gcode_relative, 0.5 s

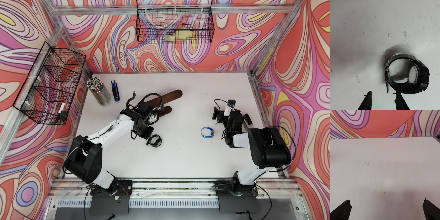R 411 -293 77, 93 0 -36, -2 -100 -4, 93. L 257 138 73, 6 -17 -98, -50 -86 12, 29. Camera -83 19 938, 49 2 -87, 0 -100 -2

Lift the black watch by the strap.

T1 G91 G1 X-1.4 Y2.2 Z1.5 A0.7 B0.2 C0.3 S92.8
T2 G91 G1 X-0.5 Y-7.8 Z-37.6 A-0.4 B1.6 C0.5 S28.4
